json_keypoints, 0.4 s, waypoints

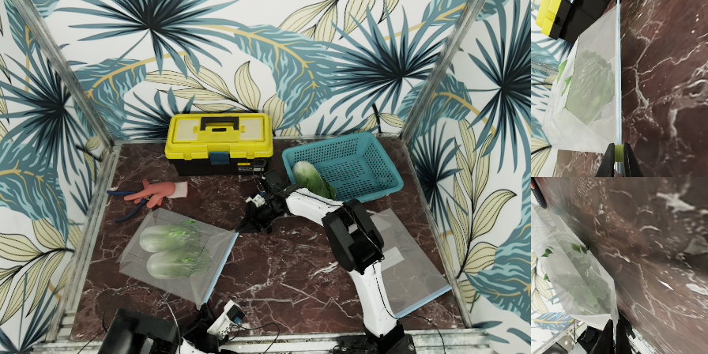R 337 65 61, -23 80 -56, -26 -60 -75, 5. L 106 151 68, 90 14 -42, -26 -60 -76, 8. Camera -97 2 996, 56 -2 -83, -3 -100 1
{"right": {"points": [365.0, -30.9, 127.6, 340.2, 72.1, 69.9, 333.8, 57.1, 51.3]}, "left": {"points": [-2.2, 133.7, 117.7, 101.9, 142.5, 57.2, 109.1, 159.1, 78.3]}}

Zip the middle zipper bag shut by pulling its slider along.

{"right": {"points": [365.1, -39.9, 133.1, 348.3, 72.7, 85.5, 333.2, 37.4, 42.3]}, "left": {"points": [2.0, 132.7, 119.3, 105.9, 145.6, 59.8, 111.2, 157.7, 74.9]}}
